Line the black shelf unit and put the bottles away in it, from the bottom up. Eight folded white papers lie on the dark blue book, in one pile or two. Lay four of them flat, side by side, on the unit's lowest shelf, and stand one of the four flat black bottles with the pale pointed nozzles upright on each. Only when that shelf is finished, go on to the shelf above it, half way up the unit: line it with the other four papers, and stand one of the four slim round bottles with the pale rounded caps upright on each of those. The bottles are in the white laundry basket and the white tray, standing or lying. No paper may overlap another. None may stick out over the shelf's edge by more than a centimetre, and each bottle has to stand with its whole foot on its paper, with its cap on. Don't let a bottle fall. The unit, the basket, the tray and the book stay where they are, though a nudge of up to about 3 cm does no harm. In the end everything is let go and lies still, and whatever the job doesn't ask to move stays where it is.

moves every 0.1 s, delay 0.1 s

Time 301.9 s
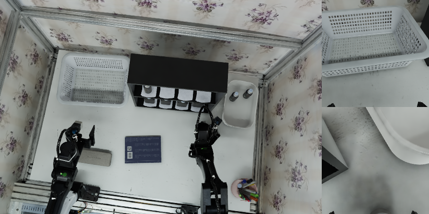C577 R557862306540569561581504442068 L409824299517543589598500481075

R504486502518502487500
R504487502518502488500
R503488501517503488500
R502490501516503489500
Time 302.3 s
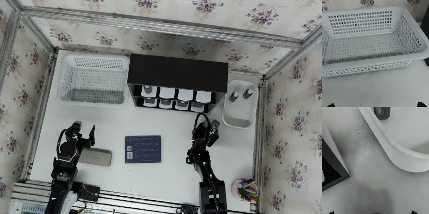C577 R558861306546555570582504443068 L409824299517543589598500481075

R502492499515503489500
R503491498515503489500
R503490498515503489500
R502492497513502490500
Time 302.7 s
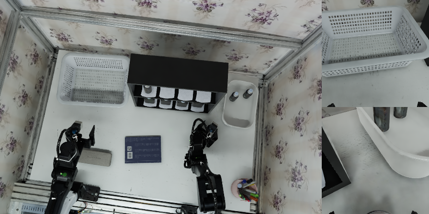C577 R558862307551542575582503443068 L409824299517543589598500481075

R501494496511502491500
R501496494508502492500
R501495495506502494500
R501497494506501494500
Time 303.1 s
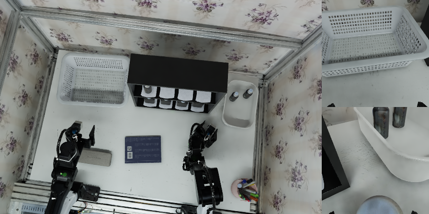C577 R558863307554532578582502443068 L409824299517543589598500481075

R501499493506501494500
R500502492504501494500
R500500493504501495500
R500495495506502495500
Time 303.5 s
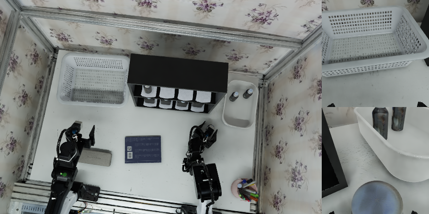C577 R558864306555527579582500443068 L409824299517543589598500481075

R500495494505502496500
R500497494503501497500
R500496494502501498500
R500497493
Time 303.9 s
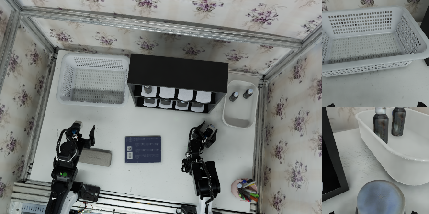C577 R558863307556522580582500443068 L409824299517543589598500481075

R500499493
R500500494
R500499497
hold
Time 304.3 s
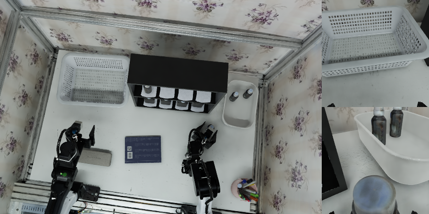C577 R558863305556521580582500442068 L409824299517543589598500481075

hold
hold
hold
R500500500500500500495
R500500500500500500495
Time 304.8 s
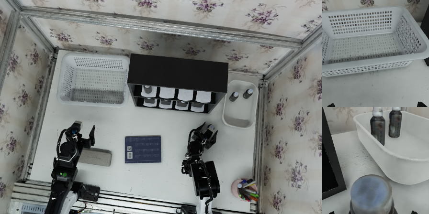C577 R558863305557521580581500442068 L409824299517543589598500481075

R500500500500500500491
R500500500500500500491
R500500500500500500491
R500500500500500500491
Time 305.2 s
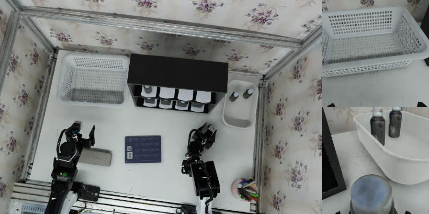C577 R558863305557521580581500442056 L409824299517543589598500481075

R500500500500500500491
R500500500500500500491
R500500500500500500491
R500500500500500500491
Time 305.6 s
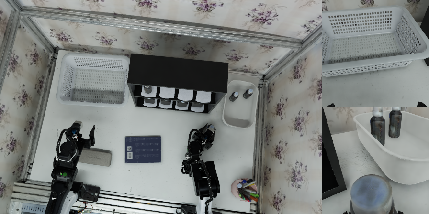C577 R558863305557521580581500442044 L409824299517543589598500481075

R500500500500500500491
R500500500500500500491
R500500500500500500491
R500500500500500500495
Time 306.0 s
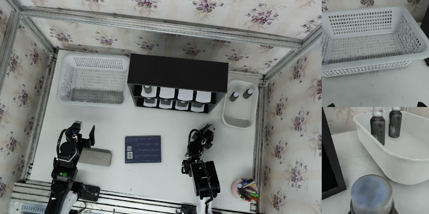C577 R558863305557521580581500442035 L409824299517543589598500481075

R500500500500500500495
R500492500499500500495
R499484499498500500506
R494472501498497500500
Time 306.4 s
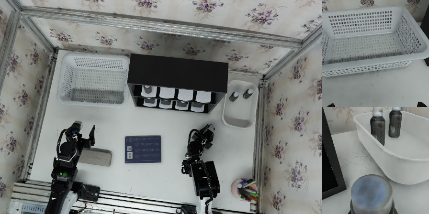C577 R558862305557521580581499442035 L409824299517543589598500481075

R488462502499494500500
R480461505500492500500
R475466507499491500500
R470471509498490500500
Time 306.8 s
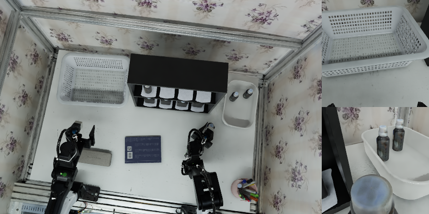C577 R555850305554519582584501445035 L409824299517543589598500481075

R469469511499490500500
R468465512500490500500
R467463511500490500500
R467464509500491500500
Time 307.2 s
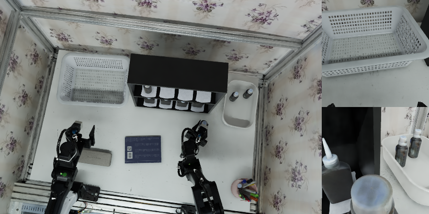C577 R545842307546520587588500453035 L409824299517543589598500481075

R466465508499491500500
R467465508499491500500
R468465507499491500500
R468464507500491501500
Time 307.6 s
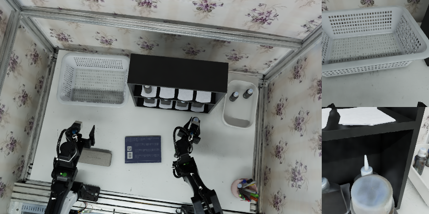C577 R534833309538519591592500462035 L409824299517543589598500481075

R467463506500490501500
R466462506500490501500
R466461506500490501500
R466461506500490501500
